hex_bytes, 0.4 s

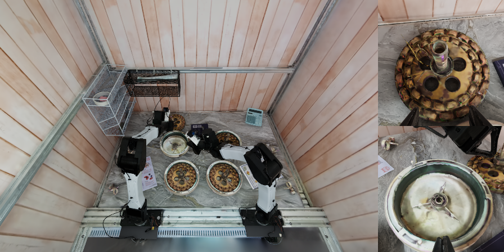R -15 804 522, -77 48 41, 46 -2 89, 0. L -147 809 686, 23 67 70, 97 -12 -21, 48. Camera 907, -1 77 64, 100 2 0

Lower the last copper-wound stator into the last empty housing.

7FC7EB8178058007F8FFF7E57DD8158207EC7E572A
